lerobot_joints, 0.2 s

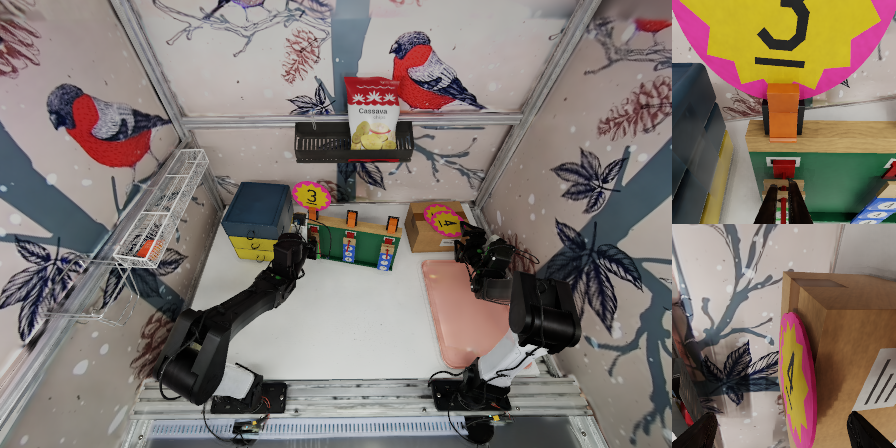R joints -16 99 37 53 -23 84, 458 -368 156, 98 12 -16, -16 -5 -99, 86. L joints -24 82 45 23 -11 -3, 420 150 223, 94 -21 -27, -21 -98 0, 6. Camera -116 61 899, 64 0 -77, -1 -100 -1
{"right_j1.pos": -15.5, "right_j2.pos": 99.4, "right_j3.pos": 37.3, "right_j4.pos": 52.8, "right_j5.pos": -22.6, "right_j6.pos": 84.1, "right_grip.pos": 90, "left_j1.pos": -24.1, "left_j2.pos": 81.7, "left_j3.pos": 44.7, "left_j4.pos": 22.5, "left_j5.pos": -11.1, "left_j6.pos": -3.4, "left_grip.pos": 6}

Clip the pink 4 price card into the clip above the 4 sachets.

{"right_j1.pos": -15.6, "right_j2.pos": 108.7, "right_j3.pos": 33.5, "right_j4.pos": 80.4, "right_j5.pos": -23.3, "right_j6.pos": 90.0, "right_grip.pos": 75, "left_j1.pos": -24.1, "left_j2.pos": 81.7, "left_j3.pos": 44.7, "left_j4.pos": 22.5, "left_j5.pos": -11.1, "left_j6.pos": -3.4, "left_grip.pos": 5}
